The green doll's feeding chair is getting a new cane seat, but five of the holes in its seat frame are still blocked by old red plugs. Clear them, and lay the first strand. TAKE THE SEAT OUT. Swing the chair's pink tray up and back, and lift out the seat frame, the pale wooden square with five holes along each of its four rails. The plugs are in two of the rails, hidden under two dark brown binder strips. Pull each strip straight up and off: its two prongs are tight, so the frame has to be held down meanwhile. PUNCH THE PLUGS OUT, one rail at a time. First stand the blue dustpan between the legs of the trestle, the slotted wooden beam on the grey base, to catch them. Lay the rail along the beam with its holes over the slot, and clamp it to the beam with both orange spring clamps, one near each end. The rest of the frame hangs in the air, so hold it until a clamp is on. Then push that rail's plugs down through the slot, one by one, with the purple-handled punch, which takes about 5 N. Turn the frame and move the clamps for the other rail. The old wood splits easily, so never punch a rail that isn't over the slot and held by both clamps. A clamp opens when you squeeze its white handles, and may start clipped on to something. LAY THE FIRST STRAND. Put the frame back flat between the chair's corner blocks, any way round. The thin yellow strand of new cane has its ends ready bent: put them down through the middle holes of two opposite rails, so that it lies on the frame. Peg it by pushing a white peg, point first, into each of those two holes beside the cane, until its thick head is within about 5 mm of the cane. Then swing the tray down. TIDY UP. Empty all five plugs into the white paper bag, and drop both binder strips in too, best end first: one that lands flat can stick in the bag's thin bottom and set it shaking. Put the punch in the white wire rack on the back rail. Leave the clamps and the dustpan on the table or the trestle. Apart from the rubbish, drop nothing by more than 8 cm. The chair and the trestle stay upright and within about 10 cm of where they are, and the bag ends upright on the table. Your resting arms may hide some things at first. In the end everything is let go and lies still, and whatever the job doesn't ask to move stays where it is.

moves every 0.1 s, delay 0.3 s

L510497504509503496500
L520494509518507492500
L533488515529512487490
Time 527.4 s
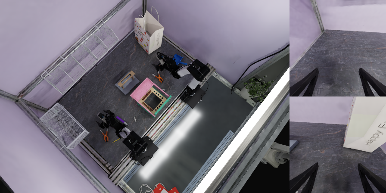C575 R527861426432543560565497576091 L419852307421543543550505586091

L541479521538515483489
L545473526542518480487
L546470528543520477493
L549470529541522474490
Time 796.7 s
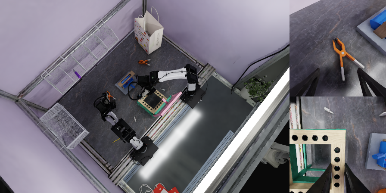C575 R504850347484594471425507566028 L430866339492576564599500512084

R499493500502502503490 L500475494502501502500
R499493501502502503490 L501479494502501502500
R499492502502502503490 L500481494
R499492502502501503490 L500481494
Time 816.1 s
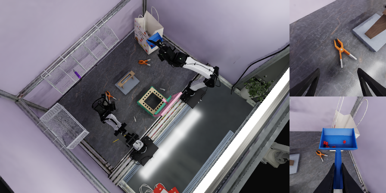C575 R537799426470555577582475551015 L430856334491575565599501512084

R494464536511497503490
R488469536510497502490
R484470538510498502490
R482469538510499502490
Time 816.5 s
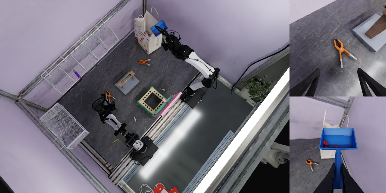C575 R541790439471550582583471547015 L430856334491575565599501512084

R478472537510499502490
R477474534510499501490
R477476531510500501490
R482478524509500502490
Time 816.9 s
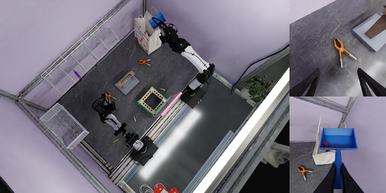C575 R536787453474548584581464546015 L430856334491575565599501512084

R487478520508501503490
R491477517508502503490
R492476516508502504490
R494480514507502503490
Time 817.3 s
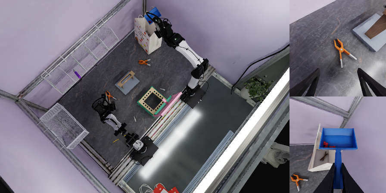C575 R530786460474547584579461546015 L430856334491575565599501512084

R495483512506502503490
R496483511506502503490
R498483507506502503490
R498483507505502503490
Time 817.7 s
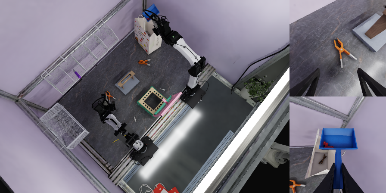C575 R527784465475545586579458545015 L430856334491575565599501512084

R498483507505502503490
R496483509505502503490
R499486506505502503490
R500488504504501503490
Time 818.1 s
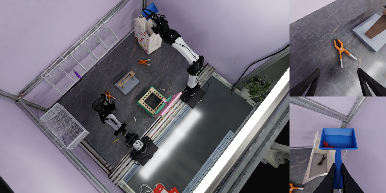C575 R526783467476544587579458544015 L430856334491575565599501512084

R502488502504501503490
R502488501504501504490
R501488501504501504490
R501488501504501504490
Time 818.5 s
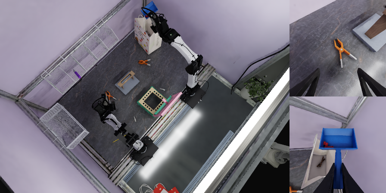C575 R525783468476543587579457543015 L430856334491575565599501512084

R501488501504501504490
R501489500503501503490
R502492499502501502490
R502494498
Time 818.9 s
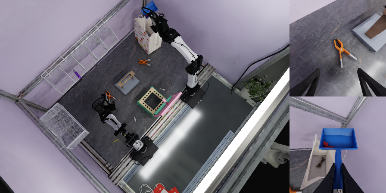C575 R525782469476542588580457542015 L430856334491575565599501512084

R502495498
R501496498
R501496498
R501497498
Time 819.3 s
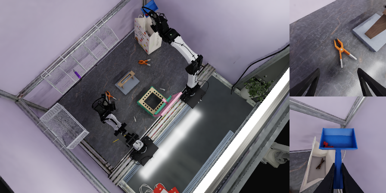C575 R525781469476540588580457541015 L430856334491575565599501512084

R501497498
R501498498
hold
hold
R499502501
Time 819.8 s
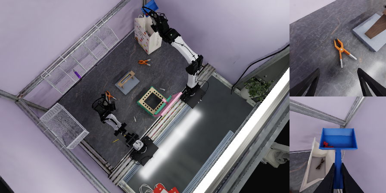C575 R526780469476539589581457541015 L430856334491575565599501512084

R499503501
R499503501
R499503501
R499502500
R499502500
R499502501
R498503500501498491490
R497504498503495482490
R497505498504493473490
R497506499505492467490
